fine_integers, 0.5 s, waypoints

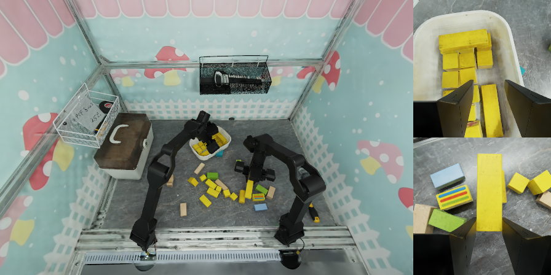R 230 -182 84, -36 12 -93, 32 95 0, 25. L 472 2 99, 27 -46 -84, -89 -45 -4, 36. Camera -124 53 887, 62 -2 -78, -2 -100 1
23018,-18233,8421,-4467,-27241,-826,2517,47230,187,9886,23644,-14774,7195,3574

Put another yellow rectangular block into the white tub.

33424,-14718,11407,-14971,-23662,-2988,1474,32901,2291,9473,18221,-21823,3638,4136
